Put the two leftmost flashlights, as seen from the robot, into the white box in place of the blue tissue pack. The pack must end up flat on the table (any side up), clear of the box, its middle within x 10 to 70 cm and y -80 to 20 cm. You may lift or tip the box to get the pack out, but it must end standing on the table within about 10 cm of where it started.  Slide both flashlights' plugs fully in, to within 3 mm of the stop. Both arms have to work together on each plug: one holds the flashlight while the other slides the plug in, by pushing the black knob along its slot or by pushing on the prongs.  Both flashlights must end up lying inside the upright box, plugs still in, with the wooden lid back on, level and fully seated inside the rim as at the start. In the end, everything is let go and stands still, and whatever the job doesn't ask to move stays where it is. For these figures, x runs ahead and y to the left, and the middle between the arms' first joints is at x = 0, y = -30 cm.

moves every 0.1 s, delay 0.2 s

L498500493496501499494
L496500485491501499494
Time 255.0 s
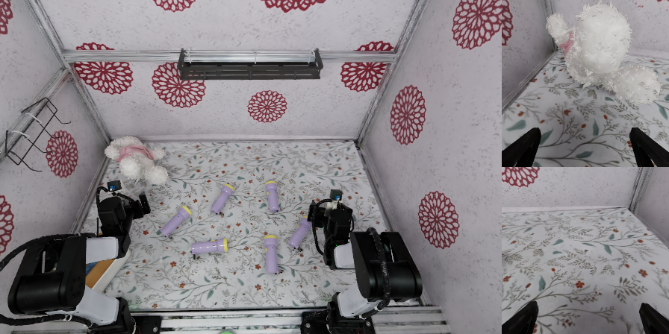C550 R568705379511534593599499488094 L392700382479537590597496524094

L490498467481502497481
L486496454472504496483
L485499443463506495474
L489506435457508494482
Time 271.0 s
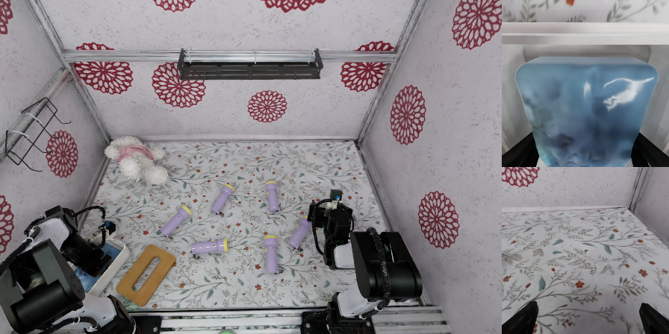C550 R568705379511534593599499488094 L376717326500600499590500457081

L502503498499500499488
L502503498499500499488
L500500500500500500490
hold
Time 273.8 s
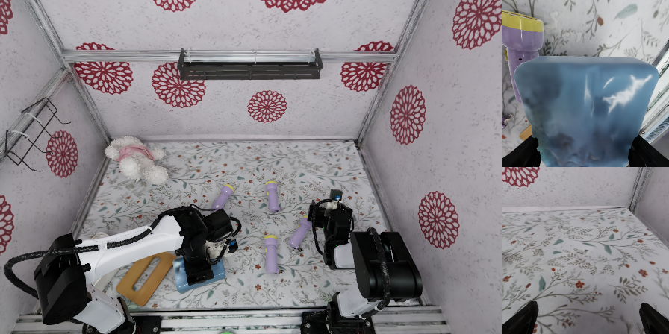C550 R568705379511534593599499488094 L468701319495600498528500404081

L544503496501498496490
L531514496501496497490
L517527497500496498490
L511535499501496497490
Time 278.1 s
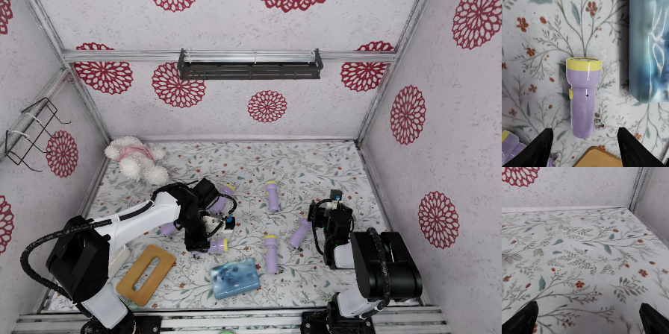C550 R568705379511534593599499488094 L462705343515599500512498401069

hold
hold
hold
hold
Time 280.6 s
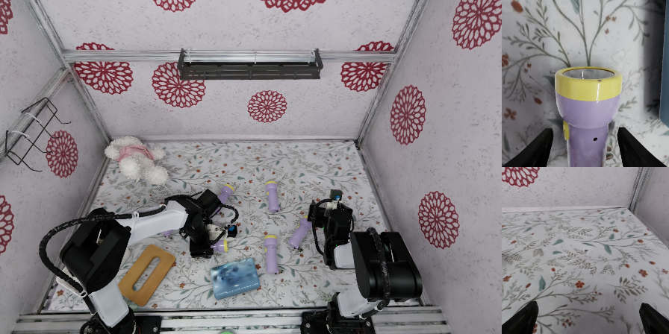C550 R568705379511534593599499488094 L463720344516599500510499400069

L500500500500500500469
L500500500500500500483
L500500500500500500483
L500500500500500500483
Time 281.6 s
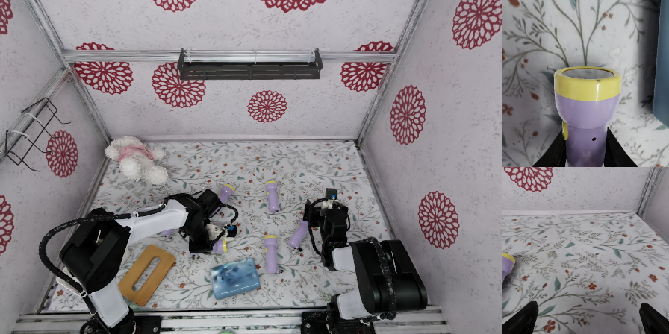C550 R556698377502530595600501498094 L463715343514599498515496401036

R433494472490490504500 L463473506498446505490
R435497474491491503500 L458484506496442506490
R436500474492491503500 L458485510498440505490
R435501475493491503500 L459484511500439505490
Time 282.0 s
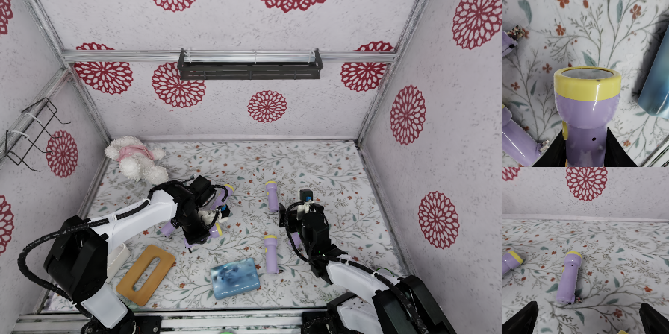C550 R530691368480533592598506519094 L456705346510599502556496417036

R433500477495491504500 L460484511501439504490
R431500479496491505500 L461485510500439504490
R429498479497491506500 L462486510500439503490
R427495480498490507500 L463486510499440503490
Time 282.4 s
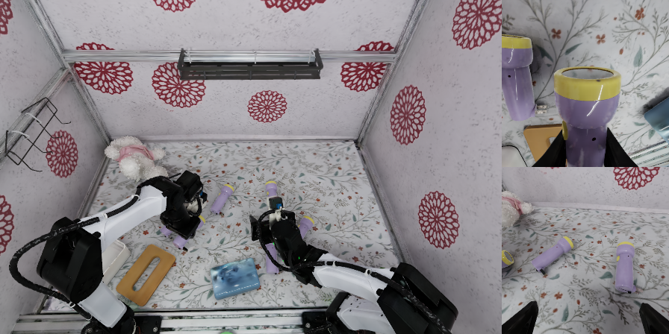C550 R505692358463538585593510536094 L445703349505600503593497463036

R425491480499489508500 L465486511499440502490
R423489480500489509500 L465486512499440502490
R421488479500488509500 L466488511499441502490
R420489479499488509500 L467491509498443503490
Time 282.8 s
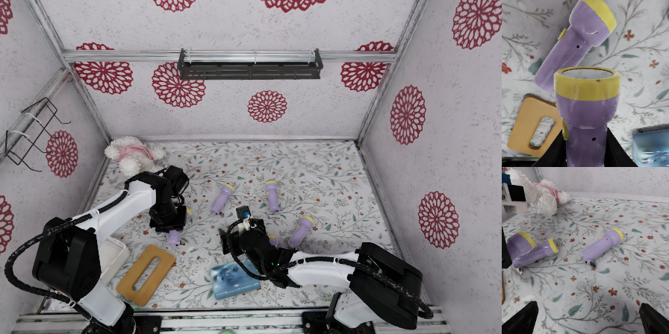C550 R480694349449540576585514550094 L435702351503600501598497521036

R423489480499487509500 L474493506497455503490
R425491479498487508500 L480494504498465503490
R442493483498489507500 L487494502499479503490
R457495486499492505500 L490493501500488503490
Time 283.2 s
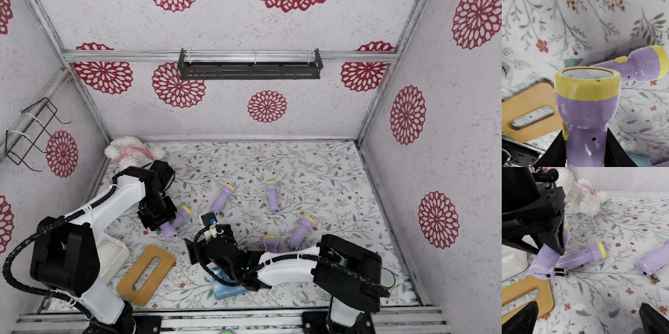C550 R455692342436537567576520562094 L428701353502600499576499564036

R477496492499495504500 L492493501500493503490
R487497496499498503500 L492493502500496502490
R493497498 L492493502500497502490
R494497499 L493494501500498502490
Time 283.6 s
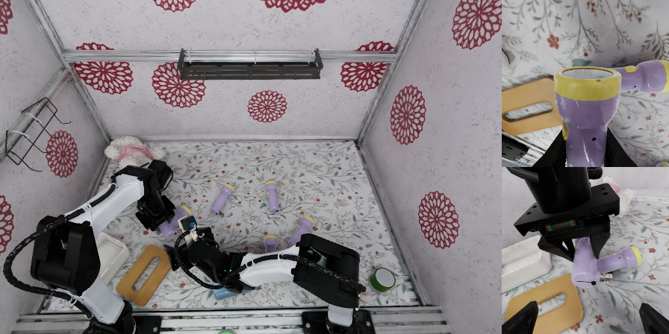C550 R445692338431536562571523566094 L427701353502600498570500571036

R494497499 L494495500
R494497499 L496497500
R494497499 L496498500
R496498499 L497499501
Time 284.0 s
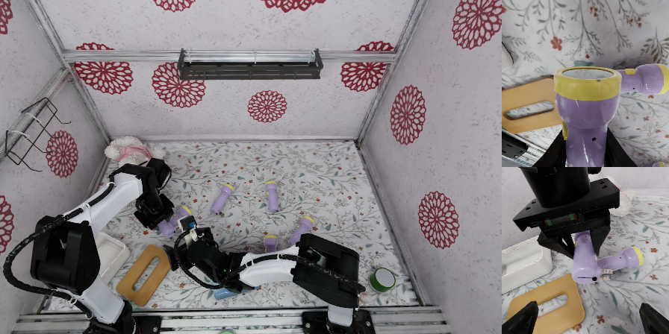C550 R445691338430536562571524566094 L426700353502600498569501572036

R498499500 L498500501
L499500500
hold
hold
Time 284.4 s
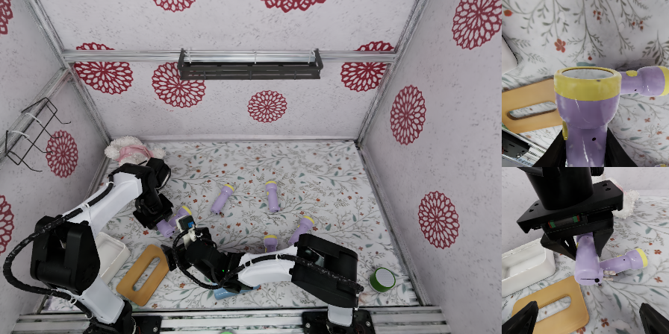C550 R444691338430535562571525566094 L425699354500600498569501572036

hold
R496503505
R492507510499500501500
R485514519498500501500
R480518526497500501500
R480516528
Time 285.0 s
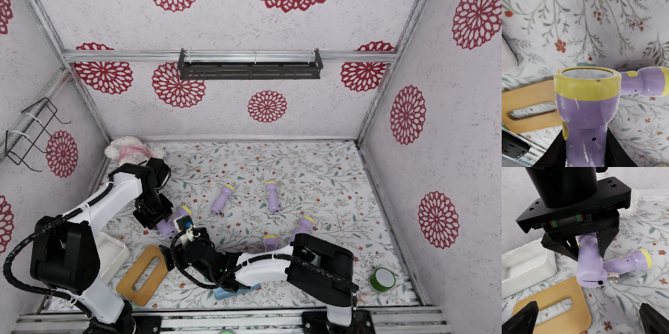C550 R440693339429535561570526567094 L425699354500600498569501572036

R481511525
R488505513
R494501506
R500499503
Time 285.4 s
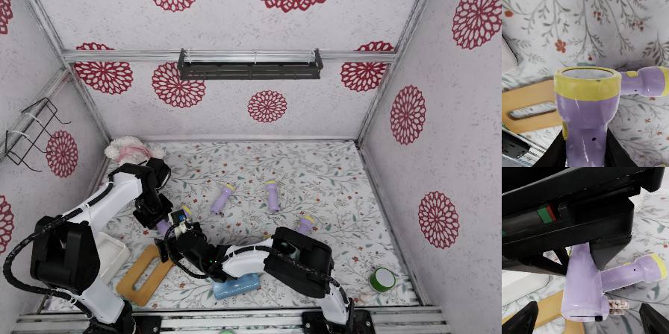C550 R434698347429536560570527566094 L425699354500600498569501572036

R502500503
R502500503
R502500503
R502500503
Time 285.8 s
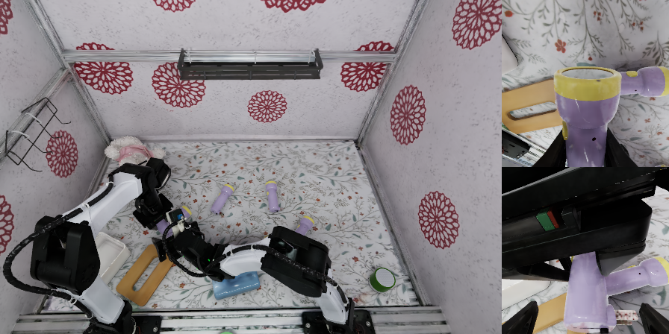C550 R433698347428536560570528566094 L425699354500600498569501572036

R501500502
hold
hold
hold
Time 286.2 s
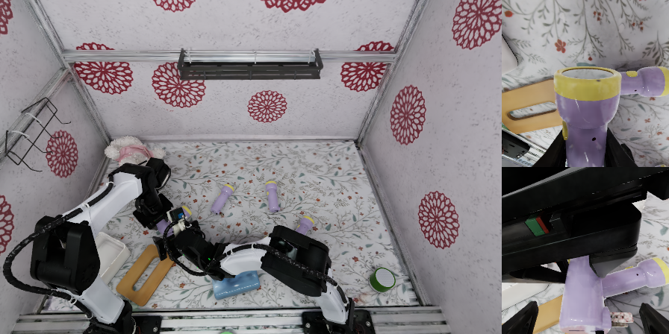C550 R433698348429536560570528566094 L425699354500600498569501572036

R500500499500500500460
R500500499500500500460
R500500499500500500460
R500500499500500500472
R500500499500500500481
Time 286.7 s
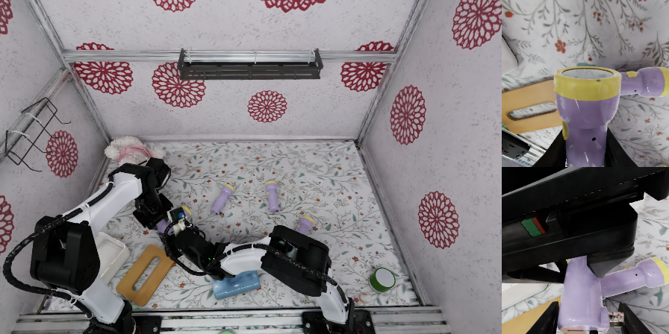C550 R433698348429536560570528566046 L426699354501600498569501573036

R502502501500501499490 L499500498
R502502501500501499491 L499500498
R502501501500501499491 L499500498
R502501501 L499500498
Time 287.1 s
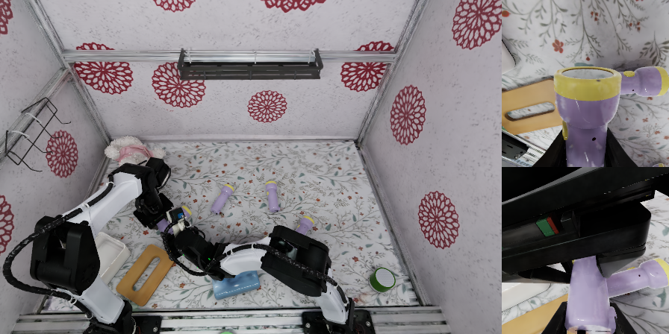C550 R433698347428535560569529566037 L426699354501600499569500572036

R502502501 L499500498
R502502501 L499500498
R502501501 L499500498
R502501501 L499500498
R502502501 L499500498
R502501501
R502501501 L499500499
R502501501 L498500499
R502501501
R502501501
R502501501
R502501501
R502501501
R502501501
R502501501
R502501501
R502501501
R502501501
R502501501
R501502501
R502501501
R501501501
R501501501
R502501501
R502501500500501499526
R502501500500501499526
R513493488501500500533
R522483474501498502517 L504500503
R525476466502497502520 L496500507502502499490
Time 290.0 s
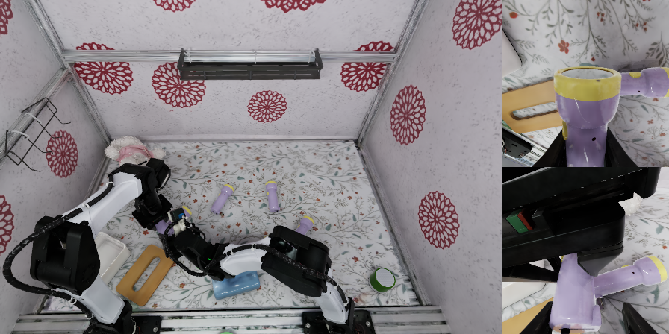C550 R435699348431537562572526564070 L425699353499600497569503572036

R519468466504497503512 L488500510503504499490
R503470475503495506506 L470499499505519502490
R493479481502494506500 L455499486507535505490
R490488488501494506500 L443498473508549508490
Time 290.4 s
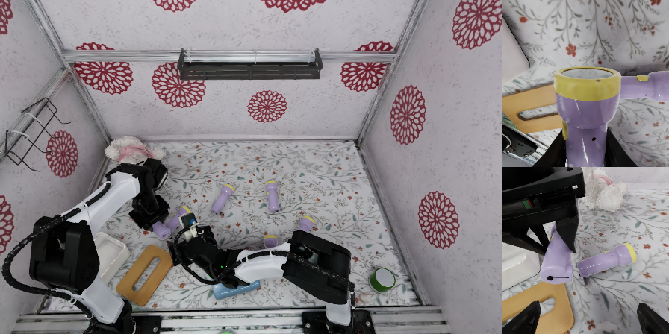C550 R446694341435538565575521563090 L419700352497600495571506570036

R489492488500494505500 L439495471510557510490
R488491489500493506500 L437496475511562511490
R488490489500493506500 L436498478511565512490
R488490489500493506500 L437499481511566513490
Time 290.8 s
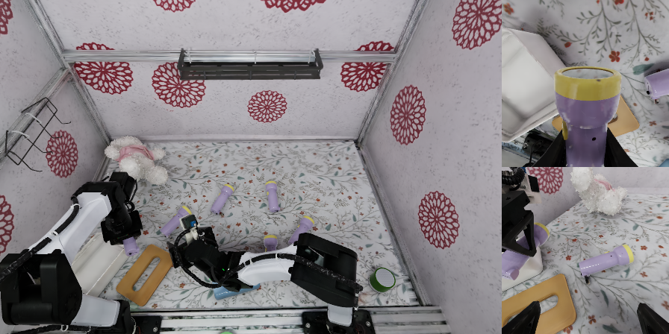C550 R447693341435538566576520562090 L399699336488599502593511535036

R489490491500494506500 L438498484511568513490
R491491494500496505500 L450498493511561512490
R495493497500498504500 L461497500511554510490
R498496499 L477497512511542507490
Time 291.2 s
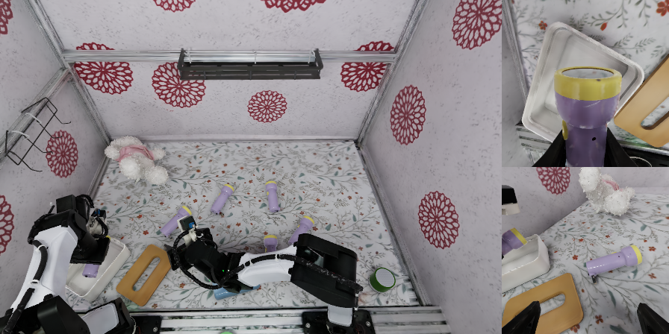C550 R444692338431536562571523566090 L380699323482598510598519492036

R499498500 L491496522510531505490
L499497528511521502490
L500497526511513501490
L499497525511508500490
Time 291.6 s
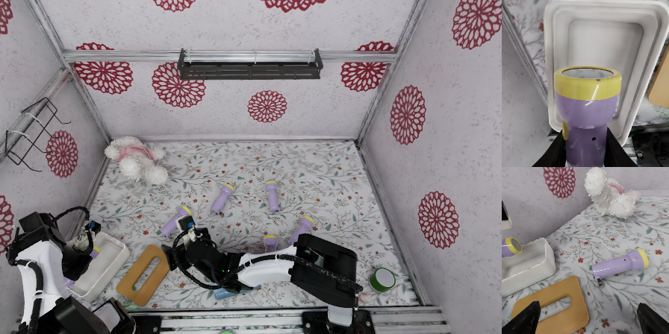C550 R443691338429535562570525567090 L374699319482597516590522464036

L499497524511506500490
L499497521510504500490
L498498517508502500490
L498498512505501500490
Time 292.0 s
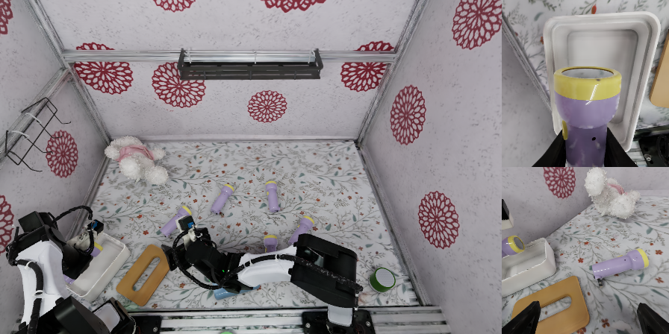C550 R443691338429535562570525567090 L375699322484596522588524459036

L498499507503500500490
L499499503
hold
hold
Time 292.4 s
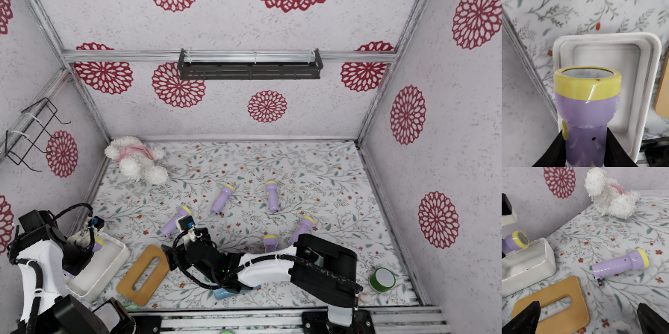C550 R443691338429535562570525567090 L374698325484595526587526459036

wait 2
L496513503
L493526507
L491539511
L490541514
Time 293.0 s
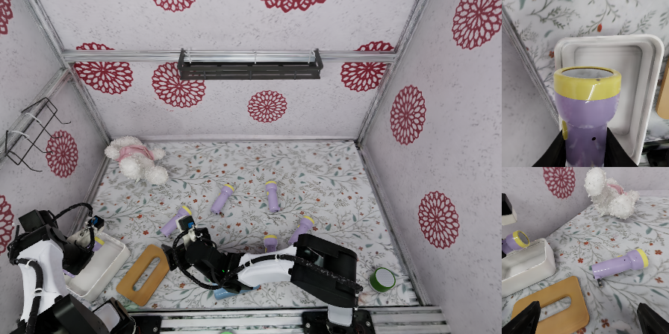C550 R444691338429534562570525567090 L374701326485595526588525459036

L489532516503500503490
L488523516504499504490
L488517515504499504490
L489516513503498503490
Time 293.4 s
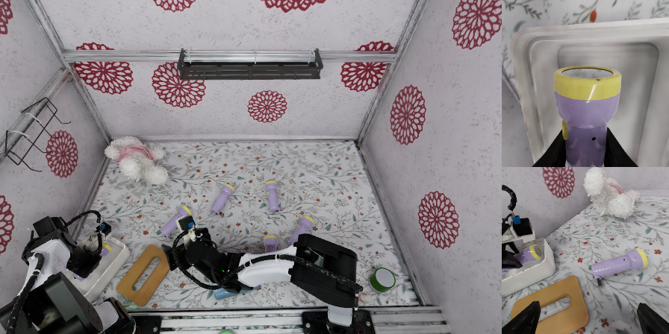C550 R444691338430535562571525566090 L373714328487596524588522457036

L492511509502498503490
L495506505502498502490
L496501503
L496500501
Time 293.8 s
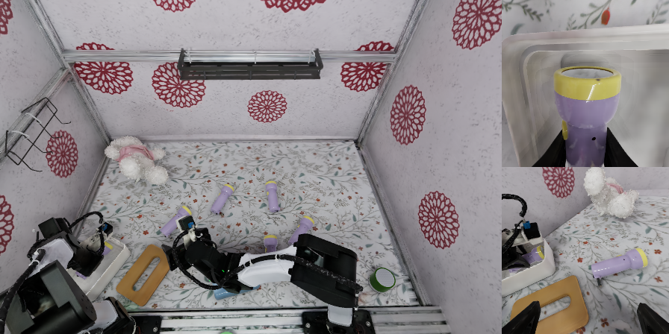C550 R444691338430535562571525566090 L371718331485595526587525458036

L498501499
L498501498
L499501498
L499501498
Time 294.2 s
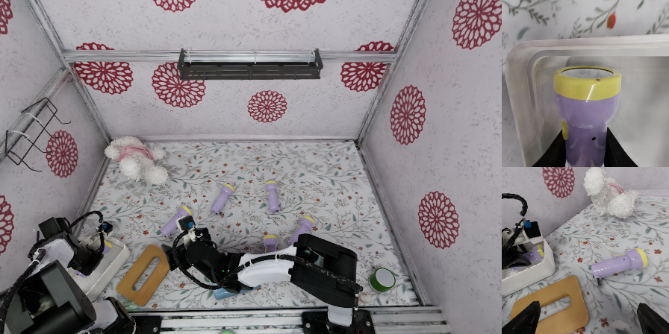C550 R444691338430535562571525566090 L371718332484595527587526459036

hold
L499500499
hold
hold
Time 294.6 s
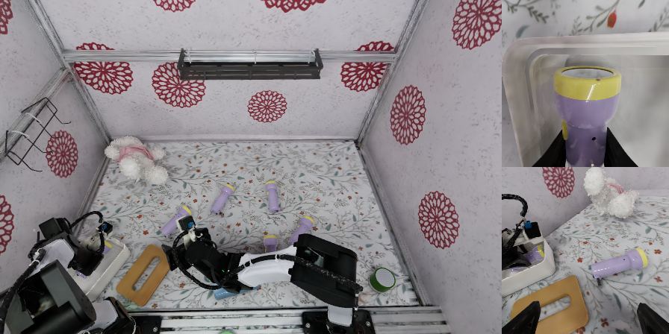C550 R444691338430535562571525566090 L371718332484595527588526459036

hold
L499499500499500500514
L500499500500500500506
L501491497
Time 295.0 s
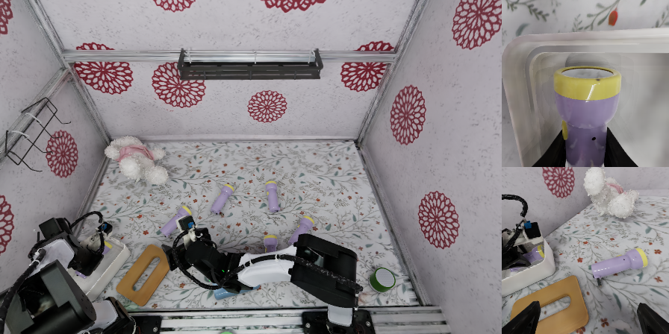C550 R444691338430535562571525566090 L371718331484595527588526459037

L502483495
L507463490
L509446486
L523447492498502498500
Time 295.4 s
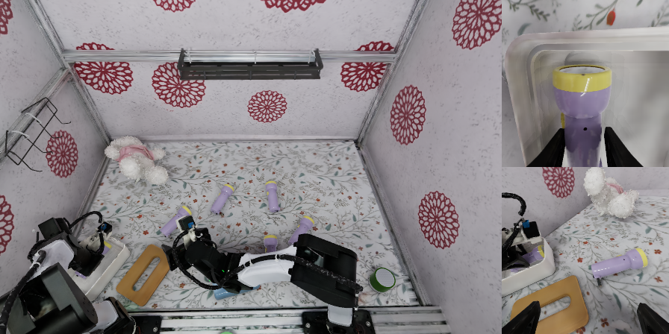C550 R444691338430535562571525566090 L371715331483595527587527460042

L537460497495503495500
L559486512490505490508
L570502522488505488508
L573508532489503488511
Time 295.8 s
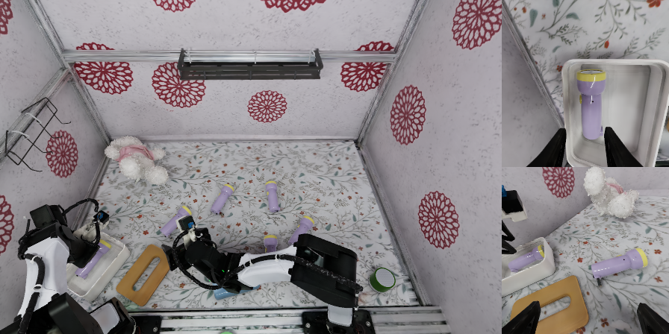C550 R444691338430535562571525566090 L379699334484594530585528455045

L569507536491499489507
L566504541493497490509
L566502545494497491506
L566503545495498491508
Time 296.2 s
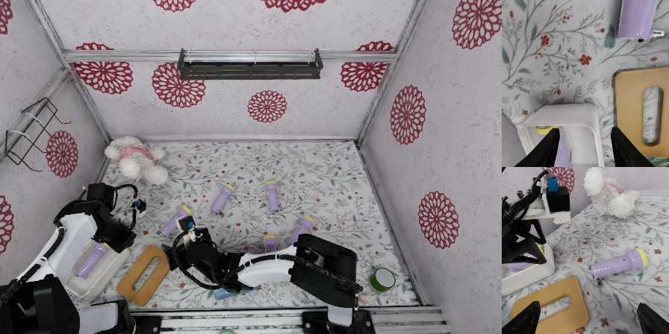C550 R444691338430535562571525566090 L404703346498598519581513443058

L567503544495500490506
L552502533496499491505
L539501524497499492500
L521499510498498495500
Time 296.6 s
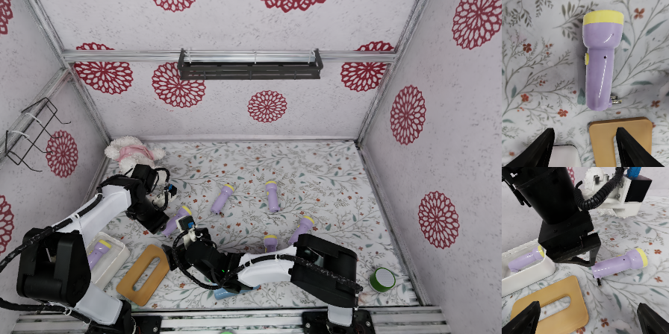C550 R444691338430535562571525566090 L425705361505599514580504440067

L511499504498498496500
L505499501498499497500
L505499500
L504499500
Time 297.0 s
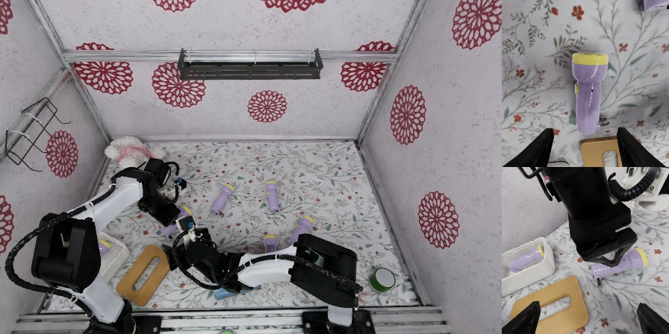C550 R444691338430535562571525566090 L428705364508599514581501442068

L504499500
L503500500
L502500498
L501501498
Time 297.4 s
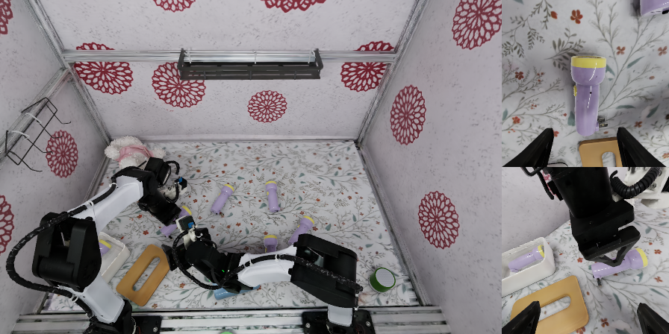C550 R444691338430535562571525566090 L429704365510599513581500441068

hold
hold
hold
hold
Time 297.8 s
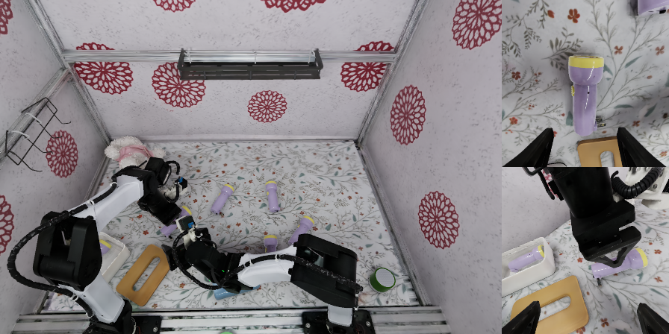C550 R444691338430535562571525566090 L429705364510599512581499441068

L500505501
L501511502
L502522504501502501500
L503533505
L503535504
L502532504
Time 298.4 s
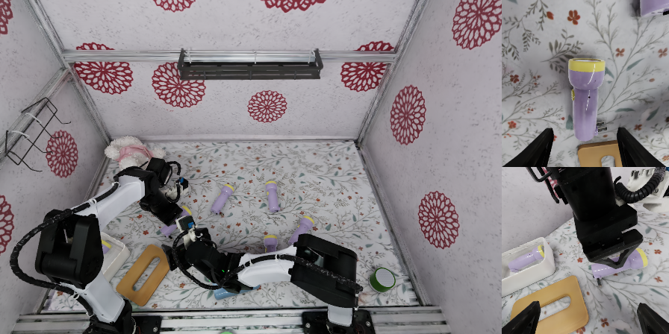C550 R444691338430535562571525566090 L430709365510599512581499441068

L501526506
L501524506
L500518504
L499512501
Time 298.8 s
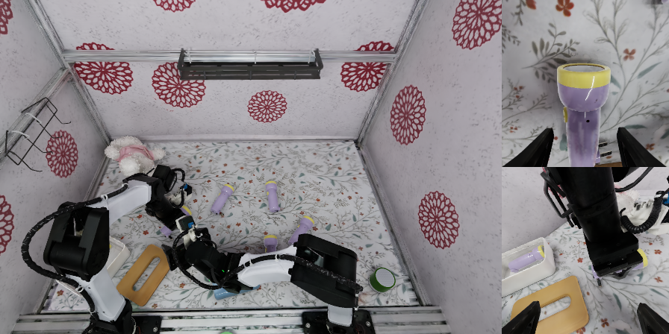C550 R444691338430535562571525566090 L431717366510599511580498440068

L499506500
L498505498
L498505497
L498505497
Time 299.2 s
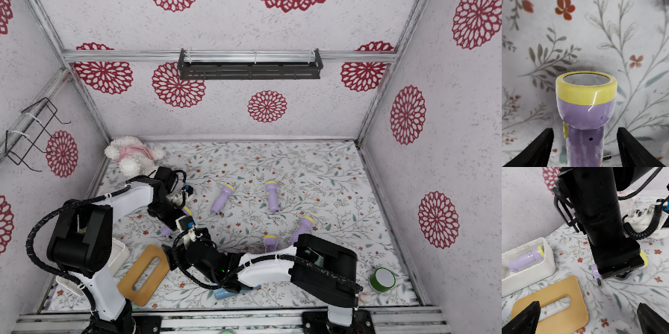C550 R444691338430535562571525566090 L432719367511599513580499440068

L498504497
L498502499
L498501500
hold
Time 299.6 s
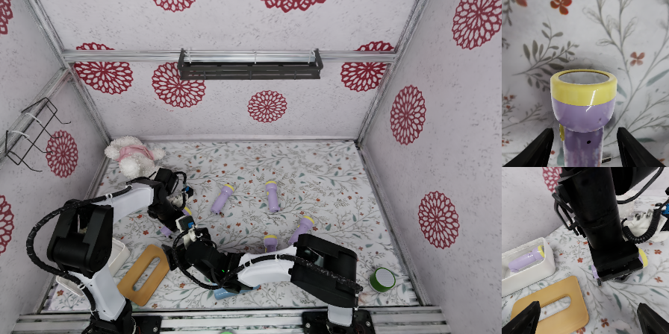C550 R444691338430535562571525566090 L431720366510599512580499440068

hold
hold
L500499499500500500460
L500499500500500500460
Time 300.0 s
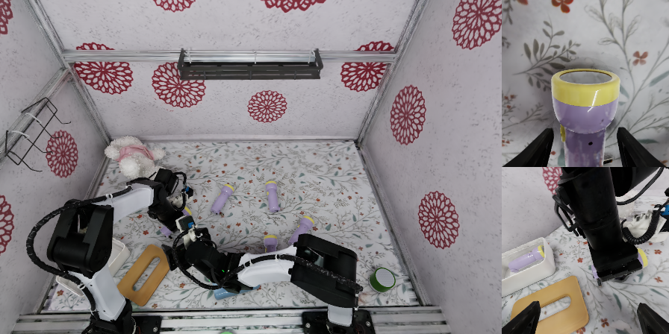C550 R444691338430535562571525566090 L431720366510599513580500440068

L500499500500500500469
L500499500500500499483
L500499500500500499483
L500499500500500500483
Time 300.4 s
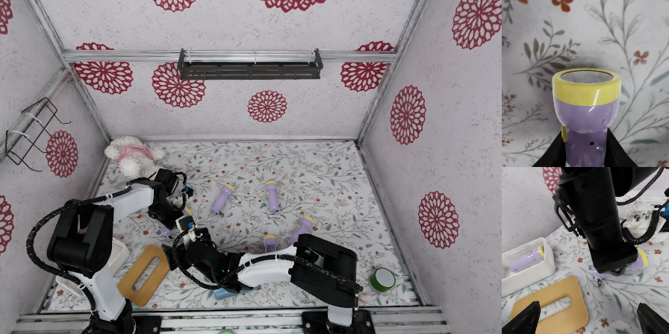C550 R444691338430535562571525566090 L431720366509599513580500440036

L500493499
L499487498
L498466497498494500490
L498446498498488501490
L498441498498475501490
L496448493498464502490
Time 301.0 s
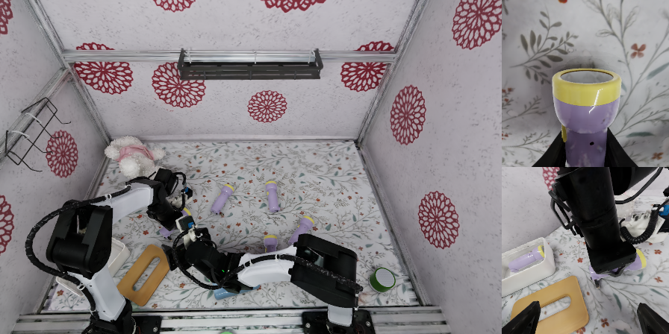C550 R444691338430535562571525566090 L431716365508599509582498443036

L492468482494455502490
L489481476492449502490
L488486479493445502490
L489485482495444501490
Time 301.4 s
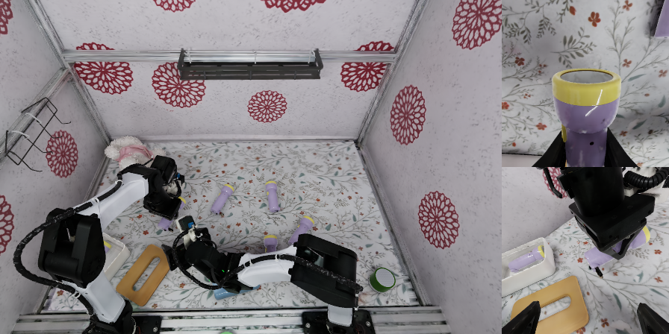C550 R444691338430535562571525566090 L430704363504600509597498475036

L490485485496443500490
L490487485496443500490
L490489486496445500490
L491490487496447499490
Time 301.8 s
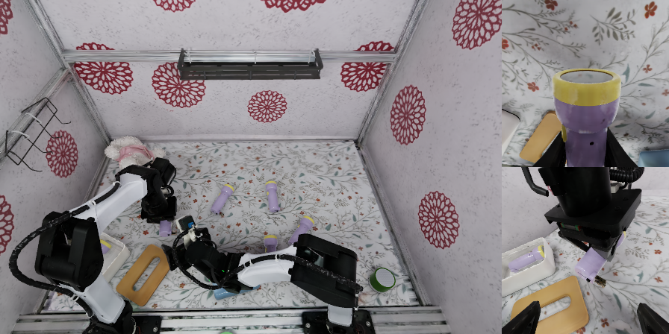C550 R444691338430535562571525566090 L428702358500600503596499527036

L492490489497458500490
L492491491497467500490
L495492493498479500490
L496493495499487499490
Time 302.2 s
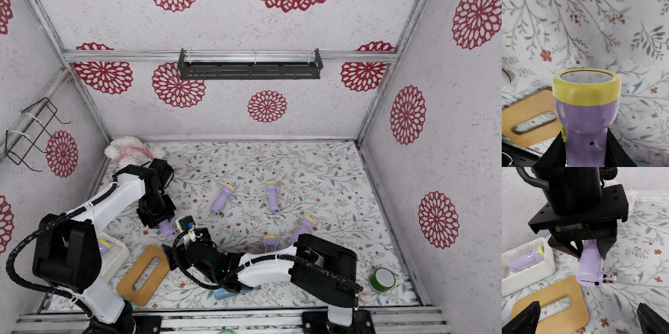C550 R444691338430535562571525566090 L426701355499600500577501564036

L497493497499492499490
L497493497500495500490
L497493497500496500490
L497493497
